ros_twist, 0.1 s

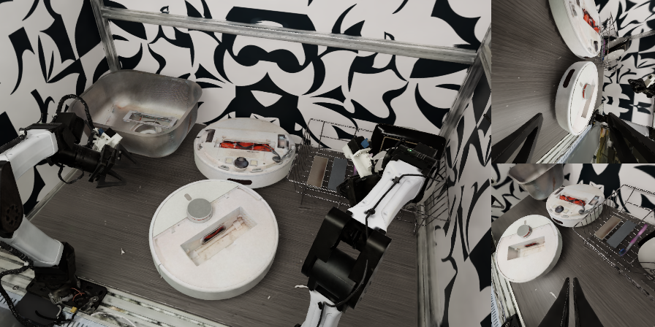R 345 -306 243, 41 64 -66, 72 -66 -20, 5. L 282 253 179, 39 -71 -58, 6 -61 79, 89. Camera -285 -271 892, 68 23 -69, 31 -95 0

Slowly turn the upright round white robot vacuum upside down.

right_twist: {linear: {x: 0.000, y: 0.000, z: 0.000}, angular: {x: 0.00, y: 0.00, z: 0.00}}
right_gripper: {position: 0.004}
left_twist: {linear: {x: -0.085, y: -0.052, z: -0.110}, angular: {x: -0.41, y: 0.15, z: -0.01}}
left_gripper: {position: 0.090}
